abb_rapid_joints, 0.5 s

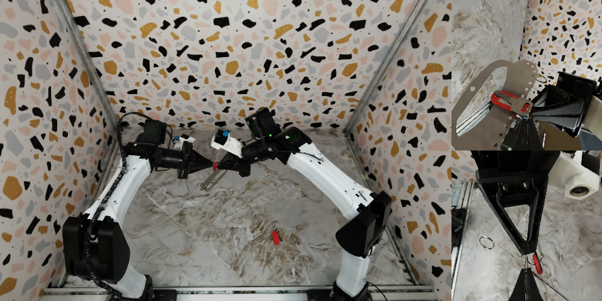R joints 37 110 113 -54 -35 -30, 324 70 275, 6 77 -63, 99 -13 -6, 2. L joints -8 90 80 -46 67 -46, 330 109 278, 11 -94 -33, 21 -30 93, 2. Camera -115 75 875, 64 -2 -77, -1 -100 2
T_ROB_R: MoveAbsJ [37.3,110.1,113.4,-53.7,-35.5,-29.9], vmax, fine, tool0;
T_ROB_R: g_MoveTo 1.8;
T_ROB_L: MoveAbsJ [-7.8,90.3,80.3,-46.3,66.5,-45.9], vmax, fine, tool0;
T_ROB_L: g_MoveTo 2.1;

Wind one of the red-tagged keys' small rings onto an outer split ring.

T_ROB_R: MoveAbsJ [37.1,108.9,112.5,-52.8,-34.1,-29.0], vmax, fine, tool0;
T_ROB_R: g_MoveTo 0.1;
T_ROB_L: MoveAbsJ [-6.5,91.8,82.6,-48.9,67.5,-44.7], vmax, fine, tool0;
T_ROB_L: g_MoveTo 0.0;
